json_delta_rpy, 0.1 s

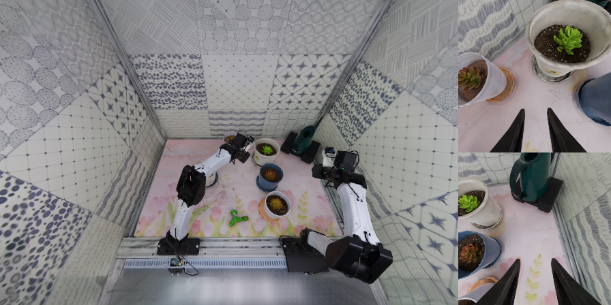R 306 -397 233, 64 -12 -76, -18 -98 1, 45. L 472 -37 149, 52 -38 -77, -69 -72 -11, 36. Camera -98 55 887, 62 0 -78, 0 -100 0

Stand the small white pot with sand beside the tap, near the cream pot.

{"left": {"position": {"x": 12.8, "y": 14.0, "z": -3.1}, "rotation": {"roll": 0.6, "pitch": -1.1, "yaw": -0.1}, "grip": 0.41}}
